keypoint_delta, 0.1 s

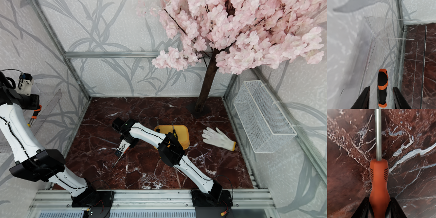R -219 854 423, -18 98 10, -85 -21 49, 30. L -612 490 456, -38 69 61, 92 35 17, 34. Camera 888, 0 77 64, 100 0 0

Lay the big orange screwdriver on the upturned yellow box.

R532441511470493515526505493 L542492486517495511509489521
